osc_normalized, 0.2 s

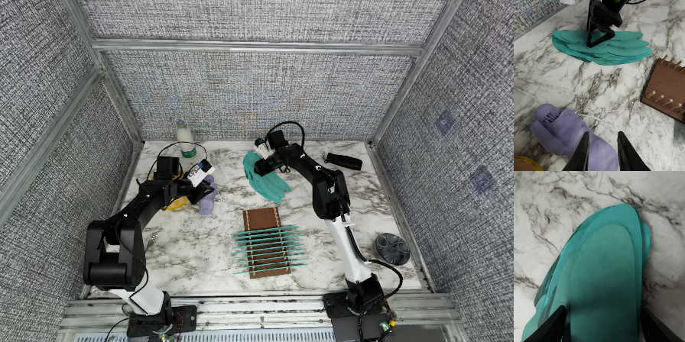R 567 -55 23, 37 40 -83, 58 -80 -13, 72. L 398 162 136, 41 -66 -63, -84 -54 1, 26. Camera -123 50 896, 61 -7 -79, -8 -100 3

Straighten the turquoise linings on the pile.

[0.002, 0.001, 0.001, -0.009, -0.003, 0.010, -0.43, 0.000, 0.000, 0.000, 0.000, 0.000, 0.000, 0.45]
